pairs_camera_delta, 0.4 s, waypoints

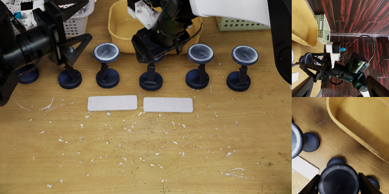R 14 -103 893, -26 31 91, 80 -47 39, 61. L -122 -152 774, 79 -47 40, 0 -65 -76, 86. Camera 726, 0 -63 -78

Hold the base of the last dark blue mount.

R: position x=+1 y=+2 z=+0 rotation rx=-0.3 ry=+0.3 rz=-0.7 grip=+28 | L: grip=+3
